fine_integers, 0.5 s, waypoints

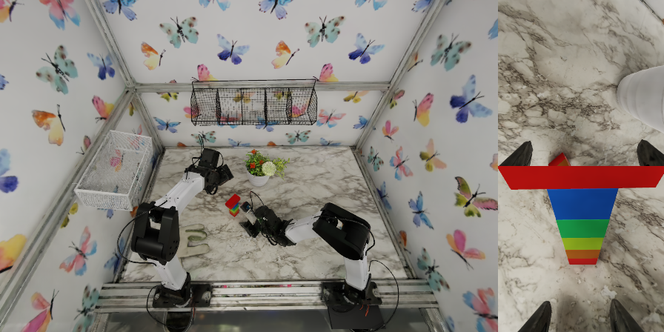R 283 77 26, 51 63 -59, 78 -63 -1, 54. L 419 182 141, 50 -20 -84, 35 -84 41, 85. Camera -117 65 897, 63 -1 -78, -1 -100 0
28320,7688,2612,-22526,-10629,-11420,5412,41894,18221,14073,26554,6556,6524,8511

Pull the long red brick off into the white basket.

29187,8562,6386,-17953,-8371,-16265,5353,32856,13549,16431,28263,13120,-867,8566
